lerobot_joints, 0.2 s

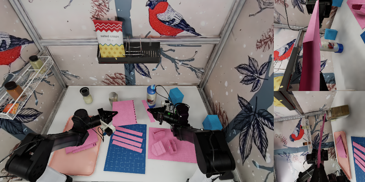R joints 9 98 41 51 -58 93, 377 -103 197, 39 92 -5, -15 0 -99, 2. L joints -14 90 32 54 46 85, 350 86 197, 49 -87 -7, -15 -1 -99, 3. Camera -86 -64 875, 67 4 -74, 4 -100 -2
{"right_j1.pos": 9.2, "right_j2.pos": 97.9, "right_j3.pos": 41.2, "right_j4.pos": 51.3, "right_j5.pos": -58.0, "right_j6.pos": 93.0, "right_grip.pos": 2, "left_j1.pos": -14.3, "left_j2.pos": 89.9, "left_j3.pos": 32.5, "left_j4.pos": 53.5, "left_j5.pos": 46.4, "left_j6.pos": 84.9, "left_grip.pos": 3}

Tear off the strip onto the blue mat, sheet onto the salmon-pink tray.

{"right_j1.pos": 10.1, "right_j2.pos": 97.4, "right_j3.pos": 40.9, "right_j4.pos": 47.9, "right_j5.pos": -59.0, "right_j6.pos": 87.7, "right_grip.pos": 0, "left_j1.pos": -15.2, "left_j2.pos": 87.1, "left_j3.pos": 30.6, "left_j4.pos": 51.6, "left_j5.pos": 42.0, "left_j6.pos": 85.3, "left_grip.pos": 0}
